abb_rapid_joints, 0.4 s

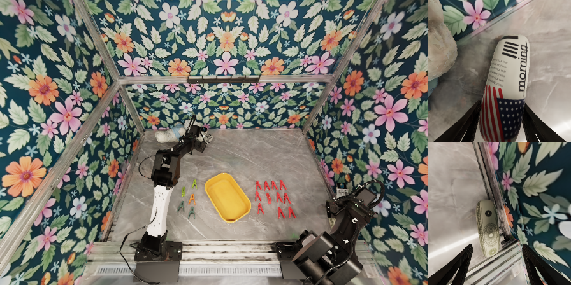R joints -52 54 32 -36 5 -42, 138 -508 109, 25 -48 -84, -26 -87 42, 80. L joints -15 141 109 -22 1 16, 590 157 26, 56 -15 -81, -47 -87 -15, 58. Camera -109 54 904, 63 1 -77, 0 -100 -1
T_ROB_R: MoveAbsJ [-51.7,53.9,32.1,-36.0,5.3,-41.9], vmax, fine, tool0;
T_ROB_R: g_MoveTo 79.8;
T_ROB_L: MoveAbsJ [-14.8,140.5,109.2,-22.1,1.4,16.4], vmax, fine, tool0;
T_ROB_L: g_MoveTo 58.5;

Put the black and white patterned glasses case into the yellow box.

T_ROB_R: MoveAbsJ [-56.4,58.4,32.0,-30.3,1.1,-47.5], vmax, fine, tool0;
T_ROB_R: g_MoveTo 80.2;
T_ROB_L: MoveAbsJ [-15.4,134.9,103.6,-17.3,1.0,15.8], vmax, fine, tool0;
T_ROB_L: g_MoveTo 44.2;
